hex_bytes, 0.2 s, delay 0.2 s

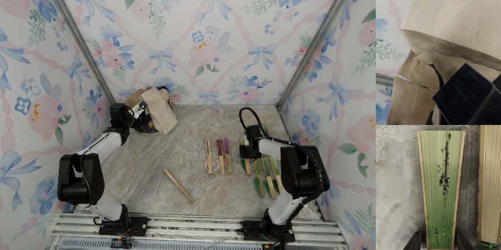R 299 835 444, 3 95 31, 100 -2 -5, 37. L -306 635 605, -3 39 92, 61 74 -29, 6. Camera 850, -2 78 62, 100 3 0

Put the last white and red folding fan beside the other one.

7A27E46C07F576D7E59A6800800800800800800FFF
